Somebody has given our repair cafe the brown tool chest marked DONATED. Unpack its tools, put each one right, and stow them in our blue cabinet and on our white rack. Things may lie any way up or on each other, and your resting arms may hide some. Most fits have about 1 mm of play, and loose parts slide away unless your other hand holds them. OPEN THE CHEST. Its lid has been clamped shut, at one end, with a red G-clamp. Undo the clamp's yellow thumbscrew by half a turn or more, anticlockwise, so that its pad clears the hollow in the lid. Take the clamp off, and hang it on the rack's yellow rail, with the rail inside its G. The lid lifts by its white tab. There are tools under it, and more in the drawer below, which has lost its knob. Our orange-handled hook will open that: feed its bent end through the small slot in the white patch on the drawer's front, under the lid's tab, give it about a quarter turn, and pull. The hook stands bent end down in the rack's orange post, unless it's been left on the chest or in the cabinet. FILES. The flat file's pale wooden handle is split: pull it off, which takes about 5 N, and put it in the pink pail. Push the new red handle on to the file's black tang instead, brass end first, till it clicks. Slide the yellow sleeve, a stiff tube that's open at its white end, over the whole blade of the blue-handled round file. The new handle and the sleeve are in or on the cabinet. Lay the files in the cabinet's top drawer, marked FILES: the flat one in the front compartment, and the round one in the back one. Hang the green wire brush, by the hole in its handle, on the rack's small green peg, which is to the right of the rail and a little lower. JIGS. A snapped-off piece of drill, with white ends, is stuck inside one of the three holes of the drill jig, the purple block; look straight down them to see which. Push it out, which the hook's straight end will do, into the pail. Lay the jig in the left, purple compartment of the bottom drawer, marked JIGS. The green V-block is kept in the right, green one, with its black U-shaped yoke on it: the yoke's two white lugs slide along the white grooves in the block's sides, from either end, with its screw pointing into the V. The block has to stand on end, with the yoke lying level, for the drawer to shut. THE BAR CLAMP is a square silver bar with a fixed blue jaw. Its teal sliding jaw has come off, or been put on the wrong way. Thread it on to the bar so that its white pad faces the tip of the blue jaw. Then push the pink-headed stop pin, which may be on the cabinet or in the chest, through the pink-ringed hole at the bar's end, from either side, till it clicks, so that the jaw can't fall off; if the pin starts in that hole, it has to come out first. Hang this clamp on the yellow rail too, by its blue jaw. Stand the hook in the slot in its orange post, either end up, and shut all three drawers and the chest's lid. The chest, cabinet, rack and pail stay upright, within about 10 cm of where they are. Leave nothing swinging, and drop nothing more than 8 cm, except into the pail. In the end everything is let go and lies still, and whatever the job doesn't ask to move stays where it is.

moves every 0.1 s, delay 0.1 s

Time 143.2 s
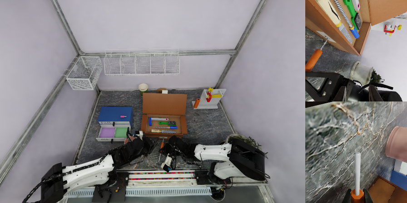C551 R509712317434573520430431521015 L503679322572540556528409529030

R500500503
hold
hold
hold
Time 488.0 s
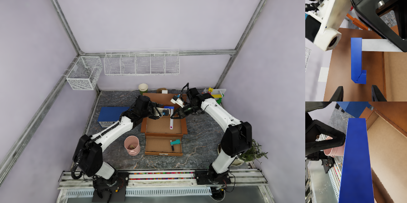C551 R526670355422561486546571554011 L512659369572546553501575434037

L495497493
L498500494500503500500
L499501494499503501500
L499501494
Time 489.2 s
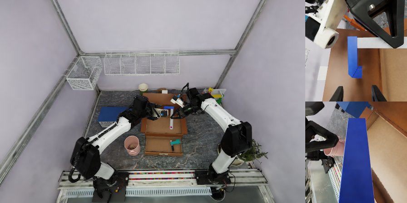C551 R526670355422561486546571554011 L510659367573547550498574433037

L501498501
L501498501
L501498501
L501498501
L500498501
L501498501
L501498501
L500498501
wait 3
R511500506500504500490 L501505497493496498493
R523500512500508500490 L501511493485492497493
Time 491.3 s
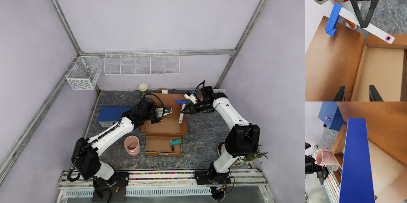C551 R545669366421561505557570544012 L514662359567559545521544412030

R509504500498503500490 L500531483471479504500
R504504498 L499531483472478504500
R502504497 L499530483473477505500
R501504496 L498530482474476505500
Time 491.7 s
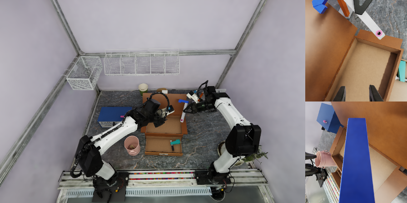C551 R548669367421561508558570542012 L516666354560569541536522409030

R501504496 L499530481475476506500
R501504496 L499529481476475507500
R501503497 L498528481477474508500
R501502498 L498528482478474508500
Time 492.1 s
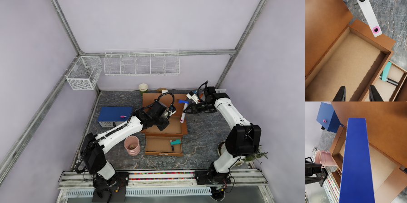C551 R548669367421561507558570541012 L519670350552577536551505414030

L496529481480473509500
L496529481481473510500
L496530481483473511500
L496529482485472512500
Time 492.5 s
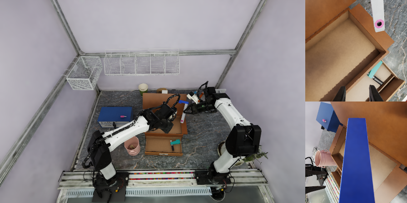C551 R548670366421561507558571541012 L522674344541586531571491430030

L495529481487471512500
L494529481488471513500
L494530481490470513500
L493530482492470514500
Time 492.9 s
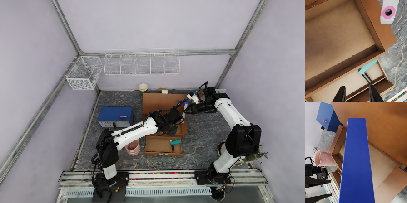C551 R548670366421561507558571541012 L525679338529591528586488451030

L493531482494470515500
L493531481496470515500
L493532481498470515500
L493533481500471515500
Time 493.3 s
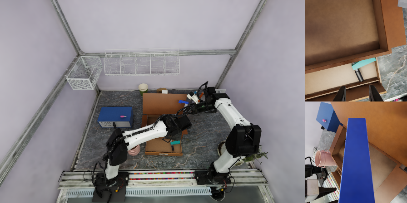C551 R548670366421561507558571541012 L529685332516595528596491475030

L495536481502473515500
L496538481504475515500
L491531487504481514500
L489529491504485513500
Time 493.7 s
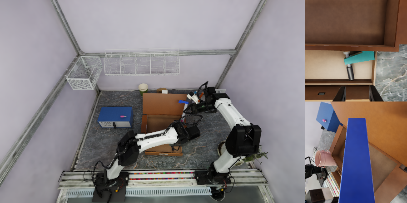C551 R548670366421561507558571541012 L534693326504595529600496497030

L487526494504488512500
L489526495505490511500
L487523496504493511500
L487522498503496511500
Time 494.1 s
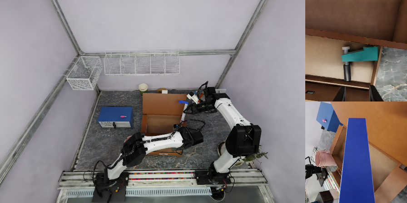C551 R548670366421561507558571541012 L536698324499595531600499508030

L486521501503498510500
L485522503503499510500
L485523503502500510500
L482525503502500511500
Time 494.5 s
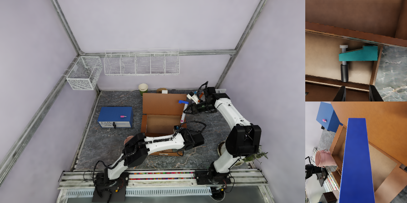C551 R548670366421561507558571541012 L537701323498595532599498510030

L480526503501500512500
L478527503501500513500
L478525502501500513500
L478522502501500512500
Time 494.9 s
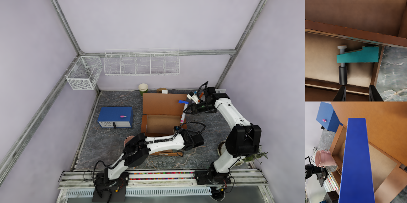C551 R548670366421561507558571541012 L537704323498595532599499510030

L479519502501500512500
L479517502501500512500
L480516502502500512500
L480516502502500512500
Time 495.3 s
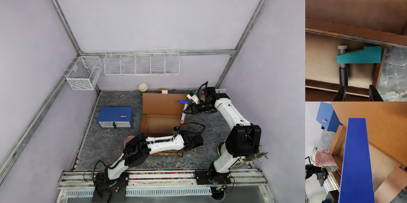C551 R548670366421561507558571541012 L537705323498595532599499510030

L481515502501500511500
L484510500500500508500
L490503500500500505500
L496499500
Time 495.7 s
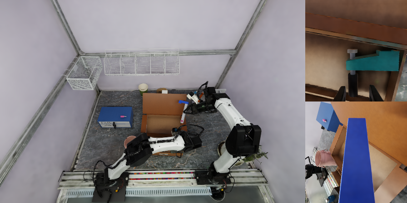C551 R548670366421561507558571541012 L532709324489594533599508511030

L499498500
L501498500
L502498500
L503498500
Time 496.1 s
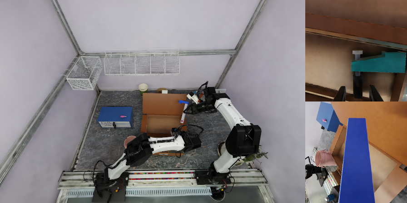C551 R548670366421561507558571541012 L531709324487594533599510511030

L503498500
L503498500
L503498500
L502499500
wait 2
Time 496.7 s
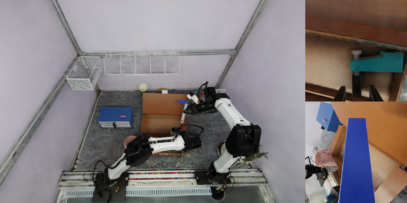C551 R548670366421561507558571541012 L531709324487594533599509511030

hold
L502505501501500498500
L502509503502500497500
L502512504503500497500
L500510503503500497500
L500507504503500498500
L499506503503500498500
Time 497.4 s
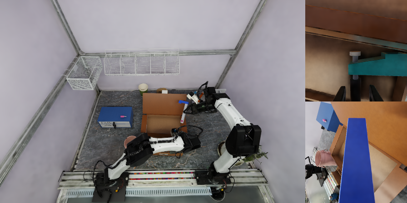C551 R548670366421561507558571541012 L531712324489593534599508511030

L497506503503500499500
L495507502
L497503502
L499500503
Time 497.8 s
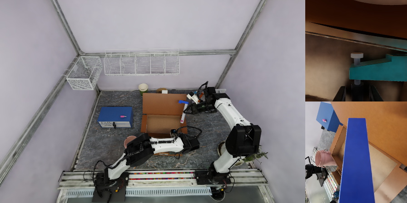C551 R548670366421561507558571541012 L531714324488593535599508511030

L500499503
L499498502
L498498502
L498499502
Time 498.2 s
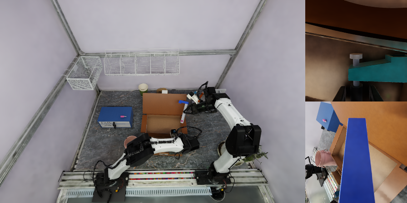C551 R548670366421561507558571541012 L531715324489593535599508511030

L498498502
L498498501
L498498501
L498498501
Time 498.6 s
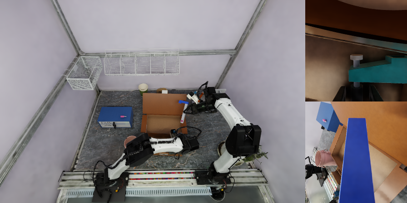C551 R548670366421561507558571541012 L531715325490593536599507511030

L499498500500500500470
L499498500500500500470
L500498500500500500488
L500498500500500500488
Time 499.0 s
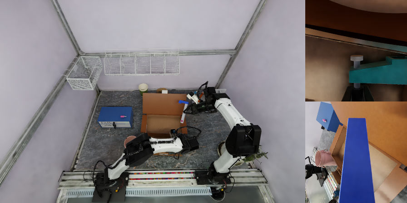C551 R548670366421561507558571541012 L530715325489592537599507511014

L500498500500500500488
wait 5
R500500500499501500490 L496488494499499502490
R500500499497501500490 L492478488498499505490
R492502495491502501490 L495464485498500502490
R485504491485503501490 L500455485499500497490
R487504494487503501490 L503464487500500495490
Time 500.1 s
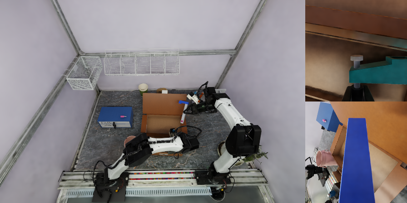C551 R548670365421561506558572537012 L528709324485592535599512511014

R480506491484502501490 L506471488497502489490
R475508490480502501490 L508479489495504484490
R470510488476502500490 L502483490492507479490
R467512488474502499490 L502484491491510474490
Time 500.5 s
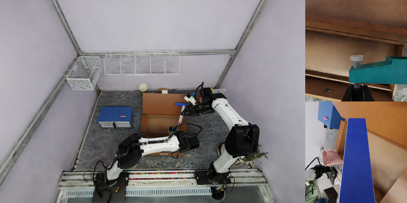C551 R542670361420560499558577525012 L526699320494594535600503508014

R468512489474502498490 L497485496492511472490
R469511489474503498490 L497485497493512470490
R469510490475503497490 L497487496495513471490
R469511489476502496490 L498486495497513471490
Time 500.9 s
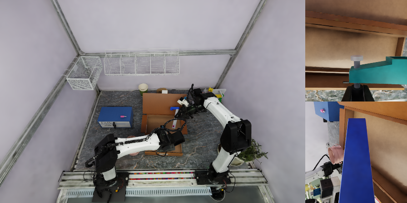C551 R532673357421560485560580506012 L516694319516595528599483503014

R468511489476501495490 L500485496500513471490
R468511489477501494490 L500484497502513471490
R470511489479501494490 L500483498504514471490
R474510490482501494490 L502482498506513472490
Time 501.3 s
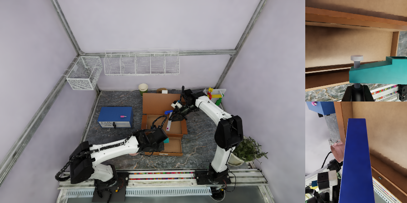C551 R522675353424559473563577490012 L506691318538589525593462496014

R482509493486501495490 L509483499505512477490
R487507494491501497490 L512483499506511480490
R491507493494501498490 L513484500506510481490
R492507492496500498490 L509487500506509483490
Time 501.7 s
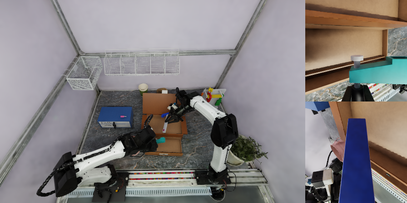C551 R518676350426558467565573482012 L501689318552582525585449489014

R493507493497499499490 L510487500505508485490
R494504493 L513486501505507486490
R495502493 L513486501505507487490
R495502492 L510487501505506487490
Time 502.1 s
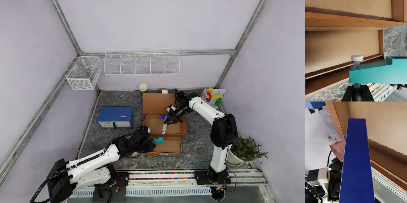C551 R516678348426558465566572478012 L498689317559576527580443484014

R495499491 L510487502505505487490
R496498494 L512488502504505489490
R497498495 L514489502503504491490
R497499497 L516489502503504492490
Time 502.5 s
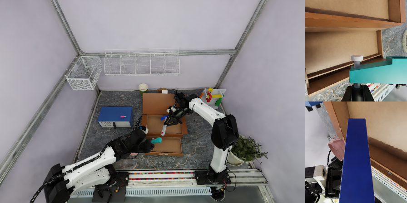C551 R516678347426558465566572478012 L496688317562573528578440482014

R497500498 L515489502503504492490
R497500498 L515489502503504492490
R497500498 L515489502502504492490
R497500498 L514490502502504493490
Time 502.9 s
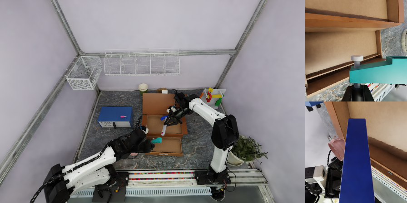C551 R516678346426558465566572478012 L497688317564572528577439482014

R498500498 L512492502502503494490
R500500499 L508495503502502496490
L505496502501501497490
L502499501
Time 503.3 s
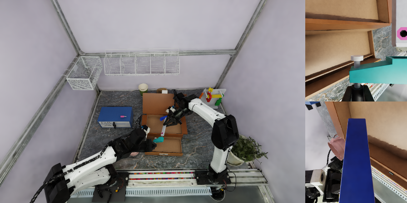C551 R515678346426558465566572479012 L500686318568568527573435478014

hold
L499502501
L498502501
hold
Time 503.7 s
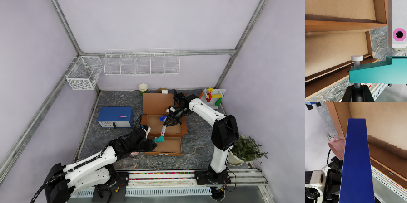C551 R515678346426558465566572479012 L500685318569567527572434478014

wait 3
R500500499501499498490
R499499497502498497490
R499498497502497497490
R498497496503496497490
R496496497504496497490
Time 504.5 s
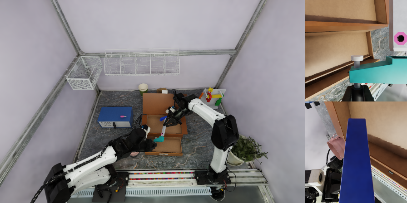C551 R515678345427558464567571480012 L500686318569567527572435478014

R495495499505496498490
R496496500504497498490
R498497501504498498490
R499499502503498498490
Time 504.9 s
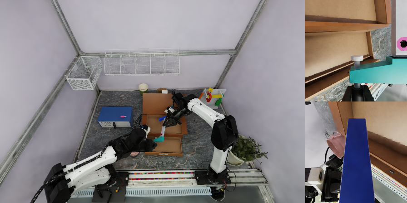C551 R514677344428559463568571483012 L500686318569567527572435478014

R500499502503499498490
R499499502503499499490
R499499502503499499490
R499499501
